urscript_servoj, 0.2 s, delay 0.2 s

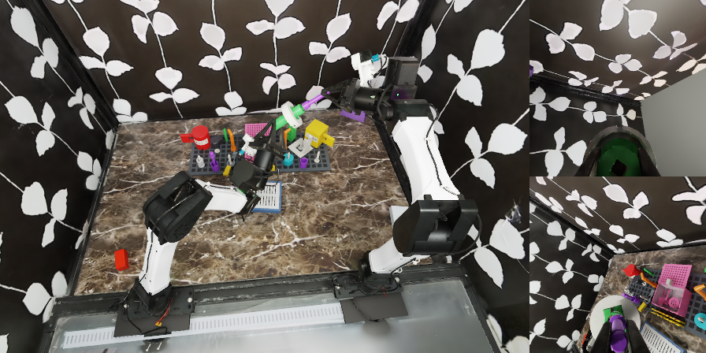R joints -8 85 89 -29 -54 29, 411 -206 385, 61 75 -27, 36 -56 -74, 11. L joints -49 120 65 82 -20 -109, 403 -72 287, 81 -41 42, -10 61 79, 28. Camera -160 3 880, 55 -4 -84, -9 -100 -1
servoj([-0.1371, 1.4771, 1.5514, -0.5137, -0.9400, 0.5072]) # right
rq_move(224) # right
servoj([-0.8622, 2.1013, 1.1361, 1.4384, -0.3490, -1.9088]) # left
rq_move(176) # left

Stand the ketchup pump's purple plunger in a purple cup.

servoj([-0.1695, 1.4995, 1.6226, -0.5948, -0.9799, 0.4743]) # right
rq_move(255) # right
rq_move(255) # left
